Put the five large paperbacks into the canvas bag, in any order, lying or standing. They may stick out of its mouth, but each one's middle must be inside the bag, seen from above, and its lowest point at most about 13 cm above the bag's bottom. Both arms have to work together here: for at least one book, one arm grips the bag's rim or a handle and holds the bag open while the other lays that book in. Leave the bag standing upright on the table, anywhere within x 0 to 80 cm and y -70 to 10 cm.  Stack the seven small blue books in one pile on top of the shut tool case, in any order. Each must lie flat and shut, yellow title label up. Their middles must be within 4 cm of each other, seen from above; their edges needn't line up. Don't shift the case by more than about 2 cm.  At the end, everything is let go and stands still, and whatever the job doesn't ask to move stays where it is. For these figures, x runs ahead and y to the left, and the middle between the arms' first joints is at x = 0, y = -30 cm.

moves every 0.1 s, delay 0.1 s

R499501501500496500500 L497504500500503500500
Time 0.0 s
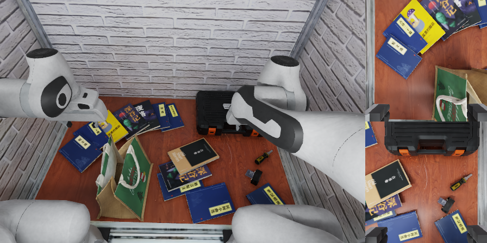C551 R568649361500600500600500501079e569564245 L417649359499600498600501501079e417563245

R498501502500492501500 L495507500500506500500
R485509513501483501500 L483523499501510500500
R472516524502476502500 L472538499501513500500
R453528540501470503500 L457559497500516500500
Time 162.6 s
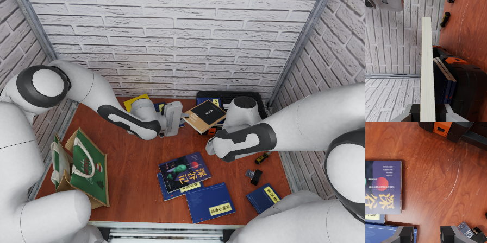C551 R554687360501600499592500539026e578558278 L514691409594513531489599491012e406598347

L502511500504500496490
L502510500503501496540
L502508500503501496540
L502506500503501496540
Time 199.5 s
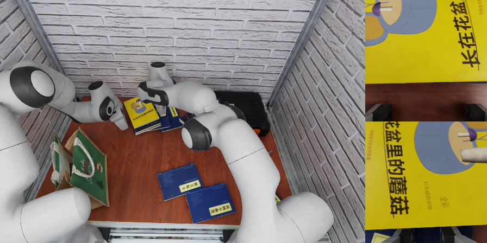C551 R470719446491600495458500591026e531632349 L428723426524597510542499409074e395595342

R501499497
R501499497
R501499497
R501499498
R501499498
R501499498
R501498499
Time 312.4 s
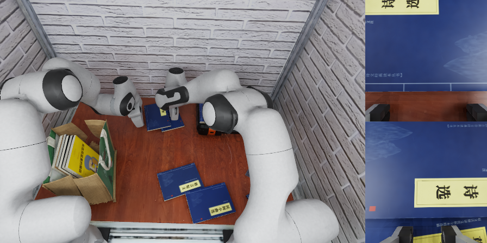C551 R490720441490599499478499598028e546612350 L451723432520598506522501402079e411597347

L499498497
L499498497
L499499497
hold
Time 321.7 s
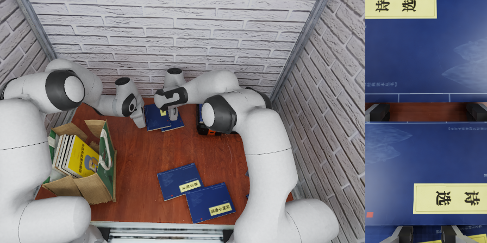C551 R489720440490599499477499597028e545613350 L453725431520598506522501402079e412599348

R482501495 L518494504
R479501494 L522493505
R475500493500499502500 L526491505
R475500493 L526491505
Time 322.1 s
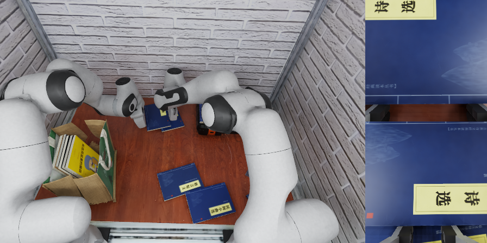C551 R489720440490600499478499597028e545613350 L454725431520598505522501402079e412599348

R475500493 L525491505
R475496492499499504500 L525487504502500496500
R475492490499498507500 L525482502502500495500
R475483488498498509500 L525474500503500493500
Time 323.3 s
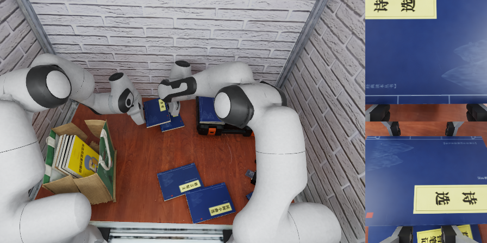C551 R489708438478597497478498598028e553604349 L454715429528596506522500402079e407593344

R475501488498498506500 L523482499503500496500
R475501489498498506500 L523482500503500496500
R475500489498498506500 L523482501503500496500
R475500489498498506500 L523482501503500496500
R475500489498498506500 L523481501503500496500
R478497489498498506500 L526480501503501496500
R482494489498499506500 L529478501503501496500
R491488489498500506500 L539472502503502497500
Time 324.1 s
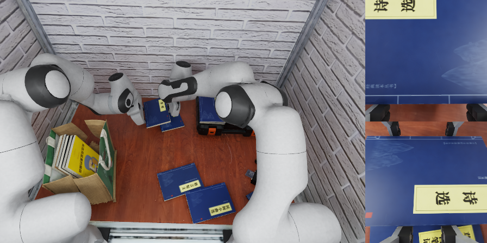C551 R489708438477597497478498598028e554603348 L454715429529596506522500402079e407592343

R499482489498500507500 L547466502503503497500
R509475489498501507500 L556460502503503498500
R515471489498502507500 L563457502502504499500
R519469489498502507500 L566454501501504500500
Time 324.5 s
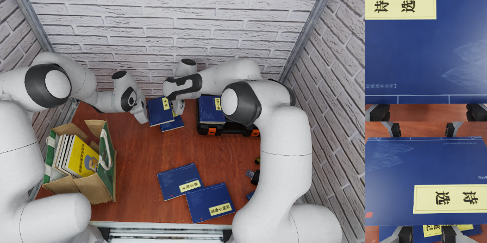C551 R495704438475597497480498598028e557599347 L461710429530595507520501402079e409591343

R519469488498502507500 L566454501501504500500
R518470489498502507500 L566455500500504500500
R517471489498502507500 L565457499500504500500
R504480489498501507500 L552466499500503500500
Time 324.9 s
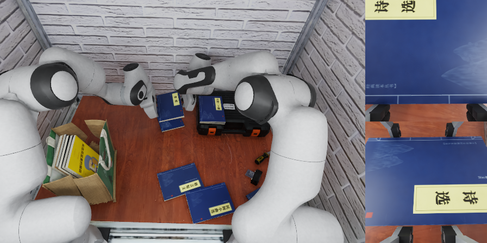C551 R509696437474596498485498599028e564591342 L474701430528596506516501401079e415588341

R504482490498501507500 L552468499501503500500
R506483491497501507500 L554470499501504500500
R513484492497502508500 L561470500501504500500
R519484492498502508500 L567470500501505500500
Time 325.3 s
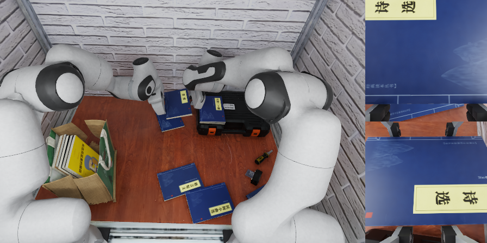C551 R518691436473596498487498599028e569586339 L482697430528596504513501401079e420587340

R507487494498501507500 L556476500501504500500
R508489494499501507500 L557481501501504501500
R508490495499502507500 L558487502501504501500
R498492497499501508500 L549492502501503501500
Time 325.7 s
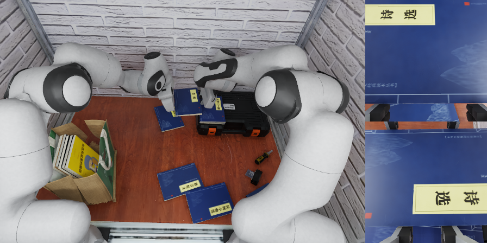C551 R531689435471596498491499600028e574583336 L495690430527596502509500400079e425588340

R504492498499502508500 L554495503502504501500
R509493499499502508500 L558498504502504501500
R501493499499501507500 L550498504501504500500
R506493499499501507500 L556498504501504500500
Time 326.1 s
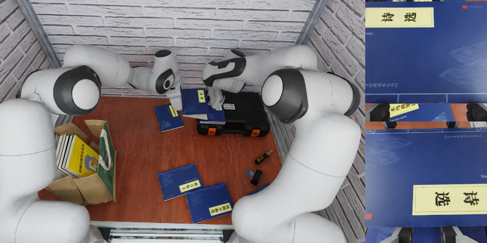C551 R541689434470595498495500600028e577581334 L505689430525597502506500400079e430590341

R507492500500502508500 L557498504501504501500
R501492500500501508500 L550498504502503501500
R502492501500501507500 L551498503502503501500
R499492501500500507500 L548498503502503500500
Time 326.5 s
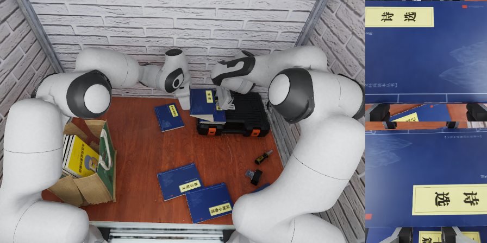C551 R550689434468595499498500600028e581581333 L514688431524597500503500400079e435594343

R496492501500500507500 L545498503
R492492502500500507500 L541498502
R489492502500500507500 L539498502501502500500
R486493502500499507500 L536498501
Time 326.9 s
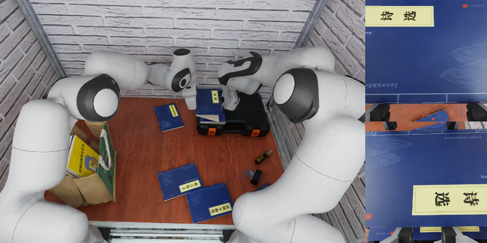C551 R558689433467595500500500600028e583580331 L522689432523597500500500400079e440598344

R485492502500499507500 L534497501
R484492502500499506500 L533497501
R483492502500499506500 L532496501503501499500
R482493502500499506500 L531496500
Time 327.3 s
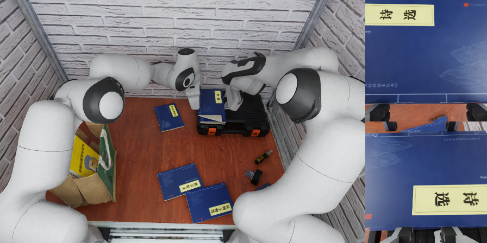C551 R561689433467594500502500600028e585580331 L525689432522597498499499400079e442601345

R482494502500498506500 L531497500
R480494503500498506500 L529497499
R478494503500498506500 L527496499
R476494503500498507500 L524496499
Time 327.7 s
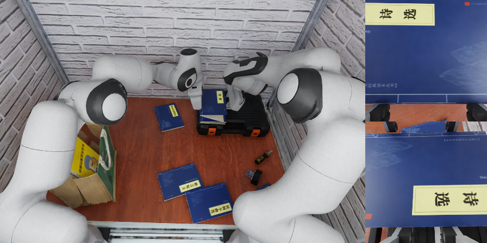C551 R563689433467594501502500600028e585580331 L527689432522597499498499400079e444602345

R474494503500498507500 L523495499
R474494503500498506500 L522495499
R474494503500497506500 L523495499
R474494503500497506500 L523495499
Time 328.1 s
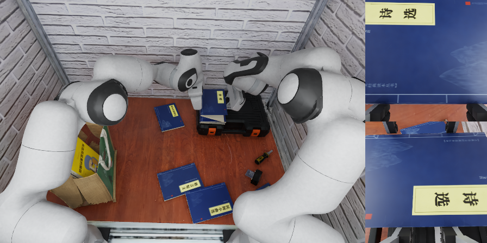C551 R563689433466594501503500600028e585580331 L528690432522597499498499400079e444603345

R474494503500497506500 L522495499
R474498503500497506500 L523498499
R474502504500497506500 L523502500
R474510504500498506500 L523510501
R474519506500498506500 L523517502
R474524507500498506500 L523519503503500499500
R475527509500498506500 L523517505503500498500
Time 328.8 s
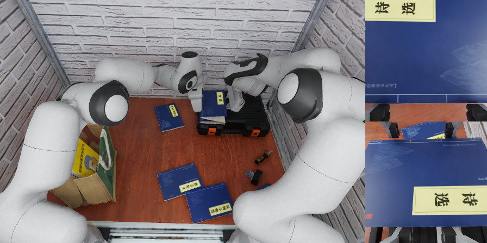C551 R563690432466594500503501600028e586580331 L528694431521598497498498400078e445605346

R475524510500497506500 L523511506504500498500
R476520510501497505500 L523506506505500497500
R476514511501497505500 L522499506505500497500
R476509511501497505500 L522494506506500497500
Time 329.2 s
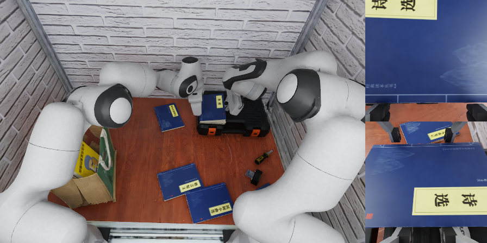C551 R563696432465594500503501600028e587582333 L528700431520598496498496400078e446609347

R483508509501498504500 L515493506505500498500
R490508509501498504500 L509493507505500498500
R494508509501498504500 L505494507505500498500
R495508509501498504500 L504494507505500499500
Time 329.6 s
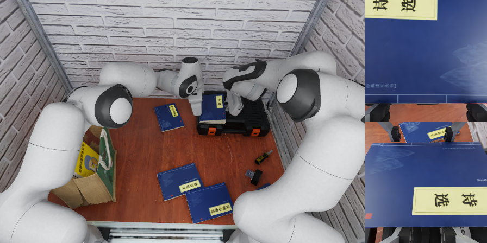C551 R563696432465594500503501600028e587583333 L528700431520598496498496400078e446609347

R498508508501499504500 L500494507504500499500
R500508508501499504500 L497495506504500499500
R503507509501499504500 L494495506504500500500
R506507509501499503500 L491495506504500500500
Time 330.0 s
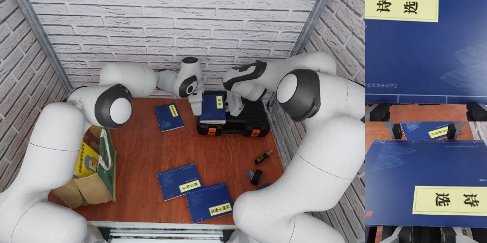C551 R564697432465594500502501600028e587583334 L528700432521598497498497400078e446609347

R508506509501500503500 L488496506503499500500
R510506509501500503500 L486496506503499501500
R508505509501500503500 L486496506503499501500
R505504509501500504500 L489495505503500501500
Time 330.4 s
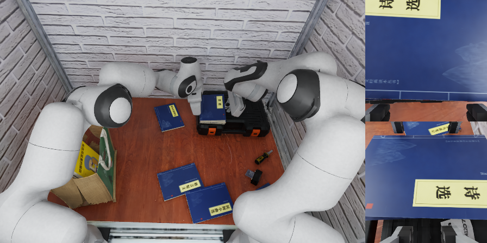C551 R566698432466594500502501600028e587583334 L527700432521598497498497400078e445609348

R502504509501500504500 L491494504503500501500
R501504509501499504500 L492494503503500501500
R500504509501499504500 L493494503503500501500
R500504509501499504500 L493494503503500501500
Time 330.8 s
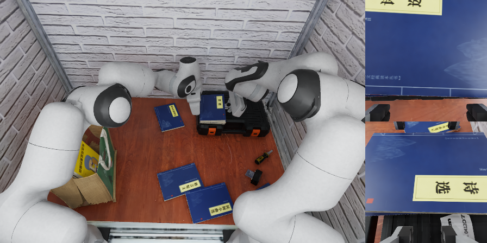C551 R567698432466594500503501600028e588583334 L526700433521598497498497400078e445609348

R500504509501500503500 L493494502503500500500
R500503508 L495494501
R499502505 L497496499
R498501502 L499498498
